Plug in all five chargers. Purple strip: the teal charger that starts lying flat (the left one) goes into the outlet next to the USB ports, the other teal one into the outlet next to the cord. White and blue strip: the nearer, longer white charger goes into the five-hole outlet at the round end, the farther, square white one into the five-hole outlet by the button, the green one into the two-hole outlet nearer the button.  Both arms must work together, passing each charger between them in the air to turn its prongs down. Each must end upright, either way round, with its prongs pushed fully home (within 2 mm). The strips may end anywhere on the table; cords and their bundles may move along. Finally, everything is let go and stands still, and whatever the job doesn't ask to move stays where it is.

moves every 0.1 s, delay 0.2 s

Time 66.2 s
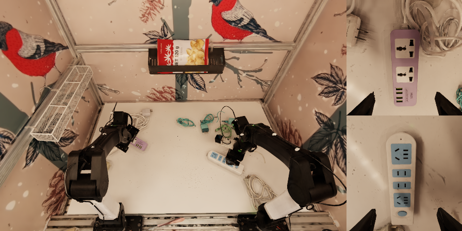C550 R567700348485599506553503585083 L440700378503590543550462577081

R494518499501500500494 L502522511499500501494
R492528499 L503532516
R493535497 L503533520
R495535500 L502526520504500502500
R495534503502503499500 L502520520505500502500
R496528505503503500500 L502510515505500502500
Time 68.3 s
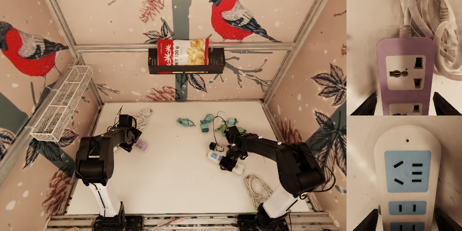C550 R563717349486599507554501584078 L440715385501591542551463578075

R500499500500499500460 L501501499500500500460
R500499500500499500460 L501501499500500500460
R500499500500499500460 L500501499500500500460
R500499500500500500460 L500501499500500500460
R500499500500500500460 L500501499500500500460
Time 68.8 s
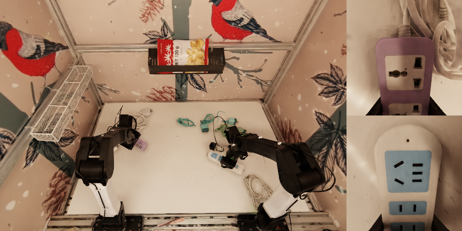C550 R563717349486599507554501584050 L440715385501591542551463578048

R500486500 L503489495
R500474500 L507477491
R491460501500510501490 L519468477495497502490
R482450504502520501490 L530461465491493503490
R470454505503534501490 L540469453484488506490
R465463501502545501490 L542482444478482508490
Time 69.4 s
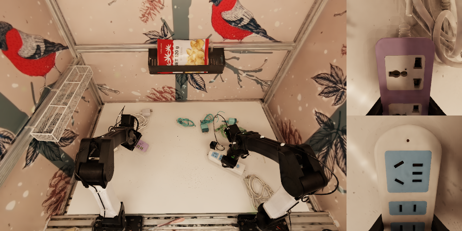C550 R563712348487599506556502583050 L444712381500592538551467580048

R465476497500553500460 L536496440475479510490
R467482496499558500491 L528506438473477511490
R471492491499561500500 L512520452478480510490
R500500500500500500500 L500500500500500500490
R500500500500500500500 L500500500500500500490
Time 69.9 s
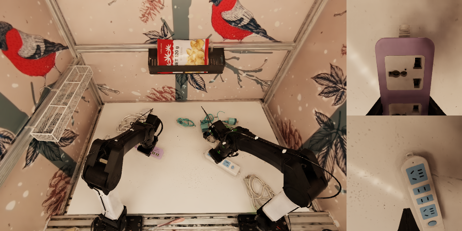C550 R544698347491598516590501543000 L466709362488598514540492591048

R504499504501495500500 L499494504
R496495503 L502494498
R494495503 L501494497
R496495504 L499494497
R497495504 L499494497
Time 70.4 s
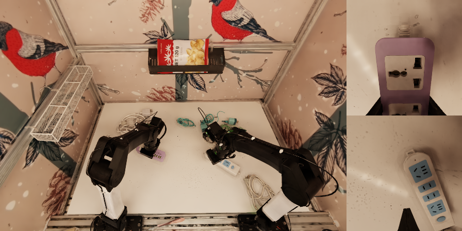C550 R545700346493599513590501544000 L466711363488598514540492591048

R508498506502491501540 L498495493497498501490
R519501507502481501540 L496497488495496503490
R529504507502472501540 L495498485494494504490
R535507506502467500540 L495500483493493504490
R529507504502467500536 L494504484493493504490
R521507503502468501517 L493508485493494505490
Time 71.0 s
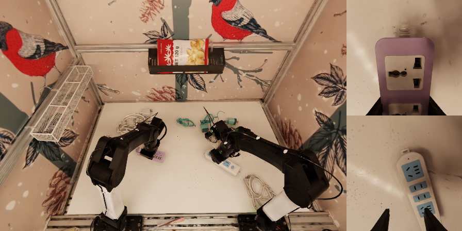C550 R553701348490599513581500558066 L465710360486599510536496593048

R511504502501477501500 L494514489495496504490
R504502500501484502500 L495518491495498504490
R499501499501491502500 L495515492496499503490
R499501499500495502500 L495512493497499503490
R500501499500497502500 L496508494497500503490
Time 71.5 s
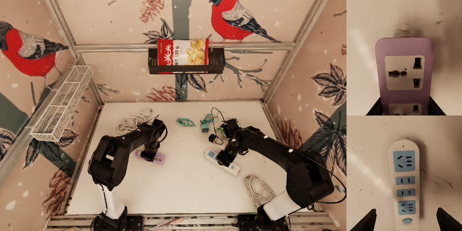C550 R559702349488599511564499577082 L465713358484599506532500595048

L496506494497500503490
L495506494497500503490
L495506494497500503490
L496505494497500502490
L496504494
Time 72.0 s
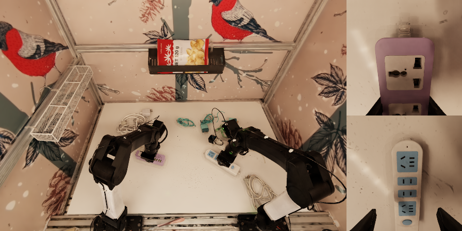C550 R559702348486598511562500578083 L465714358484598506532500595048

L497502495
L498500497
L499500498
hold
hold
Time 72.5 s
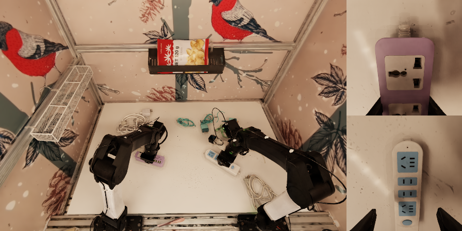C550 R559702348485598511562501578083 L464715356482598504532502595048

hold
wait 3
R502511501500501499494
R503522502499501499494
R502532503
R499537506
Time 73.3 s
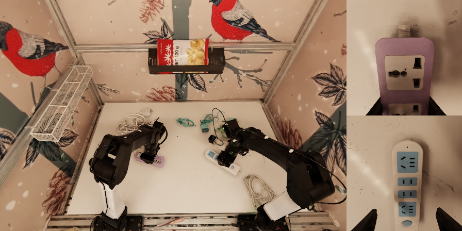C550 R559704348485598511562500578077 L464715356482598503532503595048

R497535508
R496530509
R496518508
R497511506
R498507503
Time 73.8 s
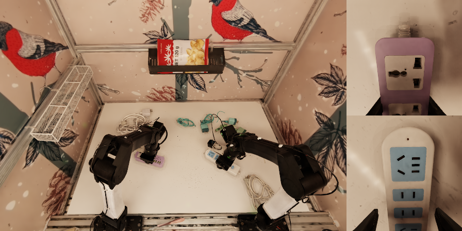C550 R559715349486598510563501578077 L464715356482598503532503595048

R499507501
R499507499
R500507499
R500504499
hold
